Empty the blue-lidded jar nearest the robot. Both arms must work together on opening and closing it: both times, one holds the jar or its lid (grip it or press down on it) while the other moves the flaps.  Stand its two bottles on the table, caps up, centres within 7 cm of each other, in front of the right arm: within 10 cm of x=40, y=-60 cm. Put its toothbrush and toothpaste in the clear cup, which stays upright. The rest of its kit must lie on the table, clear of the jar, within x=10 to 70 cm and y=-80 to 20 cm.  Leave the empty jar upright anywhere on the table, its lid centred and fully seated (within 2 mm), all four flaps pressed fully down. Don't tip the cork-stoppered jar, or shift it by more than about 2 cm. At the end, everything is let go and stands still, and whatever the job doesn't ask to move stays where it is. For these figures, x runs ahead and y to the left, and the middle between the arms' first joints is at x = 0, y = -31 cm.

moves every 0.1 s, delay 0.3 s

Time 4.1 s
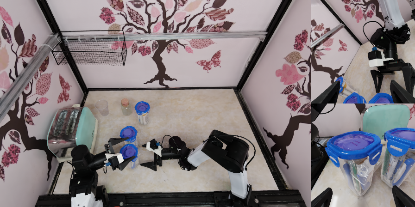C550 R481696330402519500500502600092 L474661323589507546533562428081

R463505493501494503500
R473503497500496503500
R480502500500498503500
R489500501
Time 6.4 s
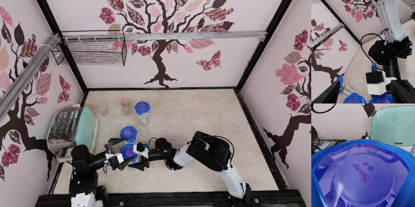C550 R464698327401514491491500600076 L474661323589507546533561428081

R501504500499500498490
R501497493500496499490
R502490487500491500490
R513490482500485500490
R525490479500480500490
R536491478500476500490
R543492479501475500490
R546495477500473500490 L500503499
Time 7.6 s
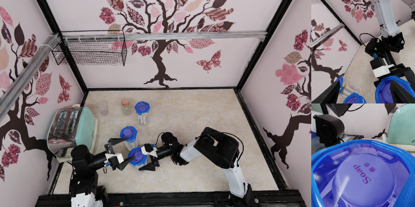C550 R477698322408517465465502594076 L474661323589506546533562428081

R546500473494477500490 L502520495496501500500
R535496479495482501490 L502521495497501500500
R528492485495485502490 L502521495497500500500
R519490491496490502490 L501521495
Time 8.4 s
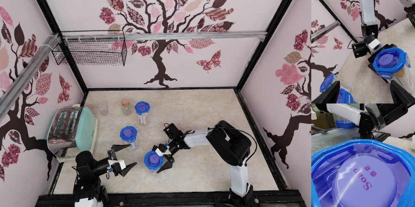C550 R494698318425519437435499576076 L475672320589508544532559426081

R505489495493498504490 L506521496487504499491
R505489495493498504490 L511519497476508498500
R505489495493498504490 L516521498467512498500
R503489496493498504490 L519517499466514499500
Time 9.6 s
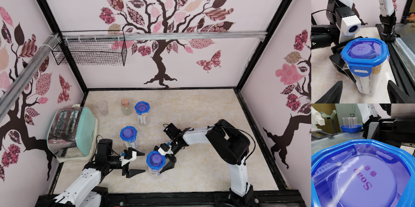C550 R496695316427513433432501573076 L487687317597523508507505400072

L500496503
L500496502
L500497501
hold
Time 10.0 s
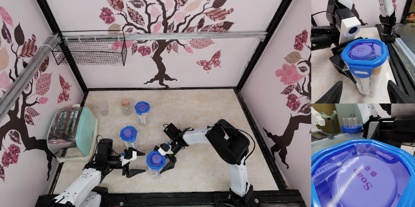C550 R496695316427513432432501573076 L487686317597523508507506400072

hold
hold
hold
L506500502497504500500
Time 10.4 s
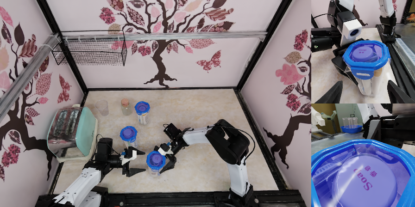C550 R496695316427513432432501573076 L487686317597523508507506400072

L512500504494507501500
L514500504494508501500
L512502501495507501500
L510502497497506500500
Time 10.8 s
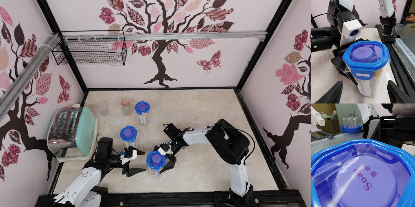C550 R496695316427513432432501573076 L488685318597523506505505400072

L511500497498506500500
L511501498498506500500
L511500499498506500500
L510500500498505500500
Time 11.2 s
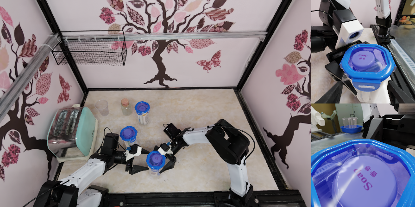C550 R496695316427513432432501573076 L492686318597525497498498400072

L509500500498505500500
L509499500499505500500
L509500500499504500500
L509500499499504500500
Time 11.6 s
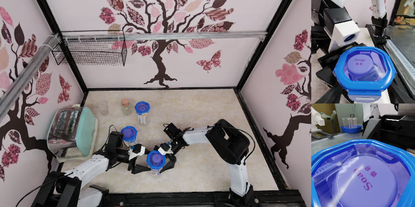C550 R496695316427513433432501574076 L495686318596525490491495400072

L509501499499505500500
L507501500499503500500
L504501501
L503501499500501500515
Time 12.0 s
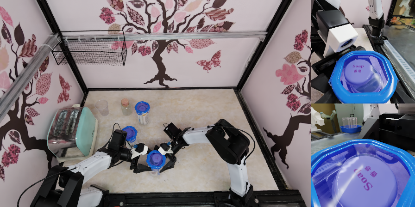C550 R496695317427513433432500574076 L498686317596525485487494401072

L503500499500501500515
L503500499500501500510
R499498498 L502501500
R500498499
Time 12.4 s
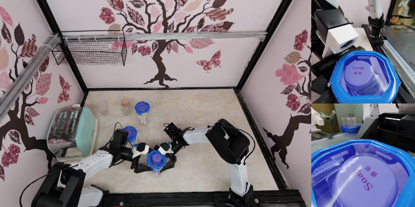C550 R497696317427513433433501574076 L498686318595526484486493401081

R500498499
R499498499
R499498499 L500500501
R499498499
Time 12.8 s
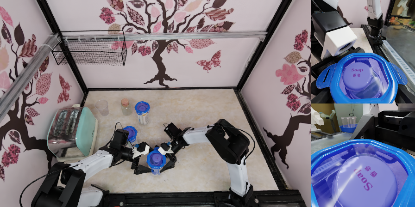C550 R497696317427514433433502574076 L499686317595525483485493401086

R499498499
R499498499 L495500501502498500493
R499498499 L491500502502496499493
R499498499 L482500503504491499500
R500499499 L475500504507487498500
R488493514504503503490 L466502503510481498500
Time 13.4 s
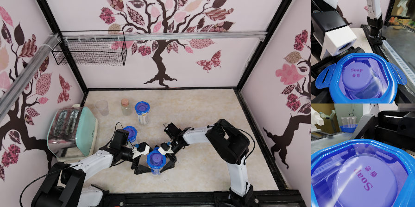C550 R497696317427514433433502574076 L499686317595525483485492402082

R475486532509508507490 L462504501511479498500
R480484529508518506490 L462505502513477498492
R489484520505526504490 L466505501514478499492
R500489509499535502490 L479507499509486500500
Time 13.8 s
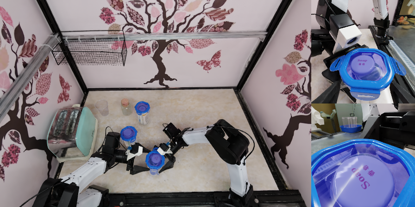C550 R495695317427514433433499574076 L491684318597524499499502400080

R500485510498543503490 L489507498503493500500
R496479517501549506490 L496509498497498500500
R497479523501554507490 L497511498495498500500
R498479529501556507490 L497509497496498500500
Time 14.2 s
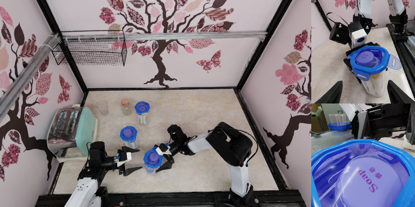C550 R493698319417516446446500584076 L482683319595519523519521404072

R500481536501556507490 L497508497497499500500
R506483539501557506490 L498507497
R512485541502557505490 L499505498
R517488541503557504490 L500503497
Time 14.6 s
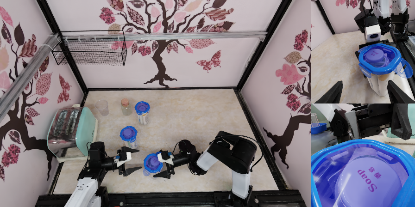C550 R494698315404518480480501598076 L481684319595520524520518404072

R521491541503558503490
R523492537503556503490
R525494535503555503490 L501499498
R525493534503551503490 L502499497
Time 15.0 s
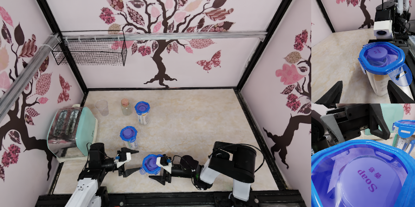C550 R493698315403519517517500599076 L481685319595521525521517404072

R522493532502547503490 L502499496
R519493533502541504490 L502499497
R517492533502537505490 L502498496
R517491533502532505490 L506498492499504499500
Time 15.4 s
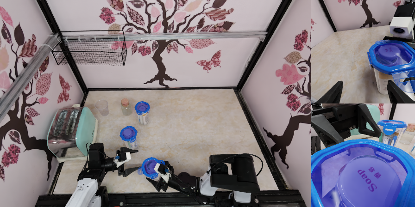C550 R493698312413519545546497589076 L480686320594521526523518404072

R516491532502528505490 L509498488498507498500
R516491533502525505490 L517499487492513498500
R516491533502522505490 L524500485485518498500
R515490533503521505490 L525498485485519497500
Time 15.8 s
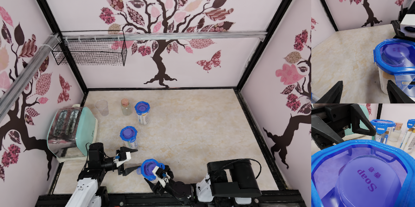C550 R492698311421519558559496581076 L480686321593522528524520405071

R513490532503519504490 L522495482488518496500
R512490531503518504490 L516493481492514495500
R512491531503518504490 L512491481494511495500
R511491530503517504490 L510492480494511494500
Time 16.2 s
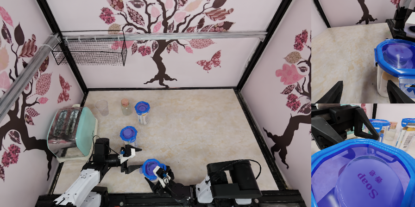C550 R493698312424518562563497578076 L484688322594527519516512402071

R511491529503517504490 L510492480494510494500
R511491529503517504490 L510492480494510494500
R511491529503517504490 L510492480494510494500
R511491529503516504490 L509493479494511494500
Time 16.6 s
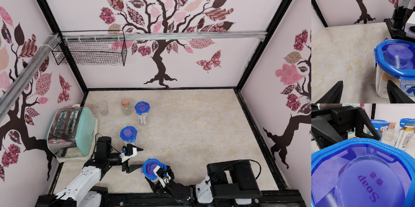C550 R494698312425518563564497577076 L485688323595528517515511402071

R511491529503516504490 L509493479494511494500
R514490533503519505490 L510493476494511494500
R517488537503522505490 L511493472495512494500
R518487540504525506490 L511493469496513493500
R520486543504526506490 L512493465495514493500
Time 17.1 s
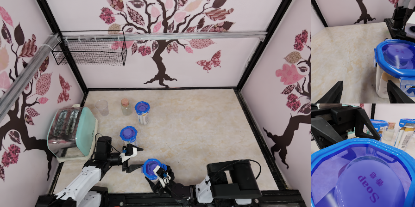C550 R494698312425518563564497577076 L485687323594528517514512402071

R522486545504528506490 L512495462494515492500
R524485548504530507490 L513496458493517492500
R525484550504531507490 L514498455491518492500
R525484552504532508490 L514499452490520491500
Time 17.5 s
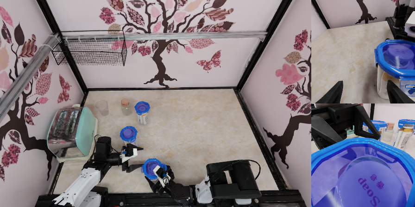C550 R494697313426518564565496576076 L485686323594528520515518403071

R525484551504531508490 L514501452487520491500
R525485550503530508490 L513503452485520491500
R526485549503530508490 L513504451483521491500
R526485549503530508490 L513504451482521492500
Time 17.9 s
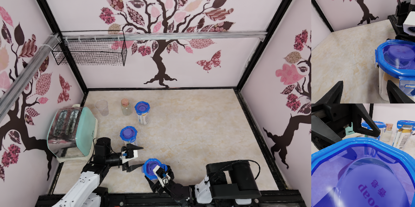C550 R494697313427517566566495575076 L485685323593527523516526405070

R526485549503529508490 L513504451482521492500
R526485549503530508490 L513504451482521492500
R526485549503530508490 L513504451482521492500
R526485549503529508490 L513504451482521492500
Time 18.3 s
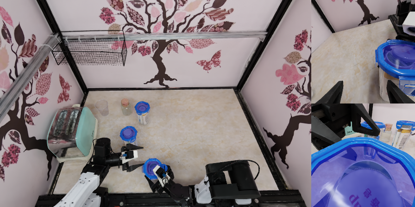C550 R494697313427517566567495575076 L486684323593527524516527405070

R518489538502522506490 L510504463486516494500
R511493526501514504490 L507504475491511497500
R508495518501510502490 L505503483493508498500
R504498511500505501490 L504502490495505499500
R503499507500503501490 L503501494496504499500
R501500503500502500490 L502499498497502499500
R504499503 L496499498501499499500
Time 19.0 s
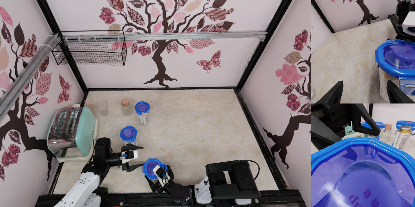C550 R494697313427517566566495575076 L486684323593527524516528405070

R507498504 L490499498504496499500
R511497505 L486500498506493498500
R516496506500503500490 L483500500509491499500
R519495508500504501490 L486498503509491499500
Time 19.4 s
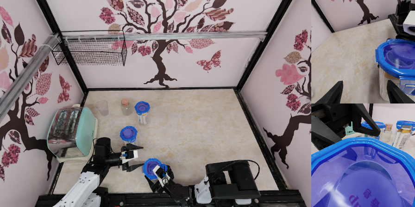C550 R493697313427517566566495575076 L485685323593527524516528405071

R521495509501506501490 L488497505508492500500
R518494512501508502490 L493498504504496500500
R517493513501509503490 L496499504
R516493517501511504490 L498499500499500498508
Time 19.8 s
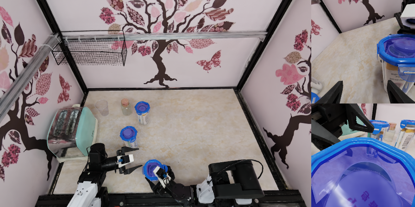C550 R494697312424519562563495578076 L481685322591523533524535409071

R516492521501513504490 L499499498497501497508
R516492525501515505490 L499499496495502496505
R516492527502517505490 L500500494493502496500
R515492530502518505490 L499501494492502496500
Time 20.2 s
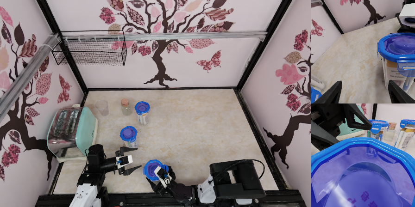C550 R495697311424519562562495578076 L480684321592522534525536410077

R514492531502518505490 L499501495491502496500
R511492527502516505490 L498502498492501496500
R509492522502514505490 L498501500494500497500
R507493519502513505490 L498498502
